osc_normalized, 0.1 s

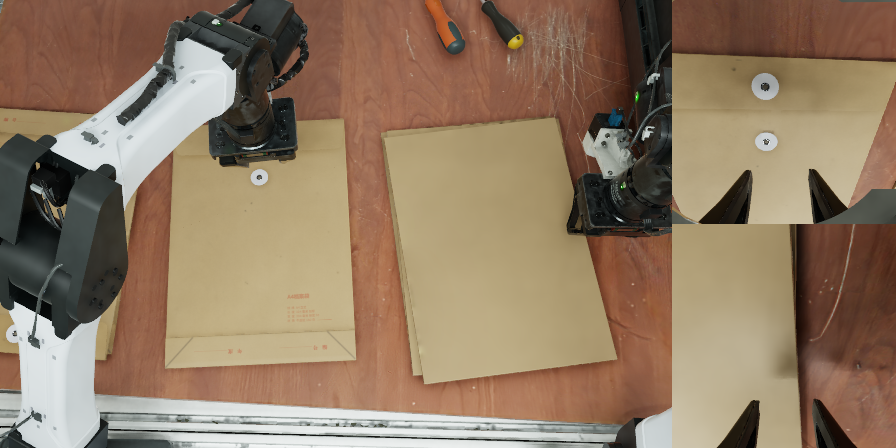R 299 -296 47, -2 17 -99, 7 -98 -17, 40. L 380 115 64, 2 -4 -100, 11 -99 4, 45. Camera -1 -1 878, 34 3 -94, 2 -100 -2

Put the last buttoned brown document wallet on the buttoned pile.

[0.000, 0.000, 0.000, 0.000, 0.000, 0.000, 0.14, 0.001, 0.002, -0.053, -0.005, -0.004, -0.002, 0.04]
